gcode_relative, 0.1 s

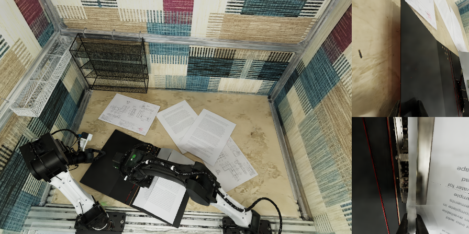R 160 147 40, -1 0 -100, -35 -94 0, 8. L 298 374 24, 45 -75 -49, -26 -63 73, 18. Camera -110 11 967, 57 0 -82, 4 -100 3

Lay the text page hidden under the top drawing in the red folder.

T1 G91 G1 X-0.2 Y-0.1 Z0.4 A0.1 B0.0 C0.0 S0.0
T2 G91 G1 X0.0 Y0.0 Z0.0 A0.0 B0.0 C0.0 S13.8
